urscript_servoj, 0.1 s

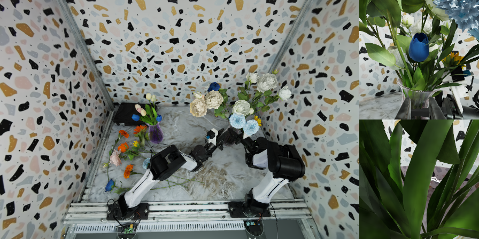R joints -14 103 25 79 -40 1, 406 -297 159, 90 43 3, 43 -90 -1, 70. L joints -60 137 78 84 -8 -7, 335 -200 221, 60 -69 42, -79 -58 17, 18. Camera -130 61 881, 64 -2 -76, -2 -100 1
servoj([-0.2411, 1.7895, 0.4400, 1.3758, -0.6896, 0.0251]) # right
rq_move(62) # right
servoj([-1.0504, 2.3849, 1.3544, 1.4646, -0.1446, -0.1236]) # left
rq_move(205) # left

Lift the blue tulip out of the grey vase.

servoj([-0.2407, 1.7891, 0.4400, 1.3750, -0.6884, 0.0251]) # right
rq_move(76) # right
servoj([-1.0588, 2.4183, 1.5045, 1.3514, -0.1962, -0.0941]) # left
rq_move(206) # left
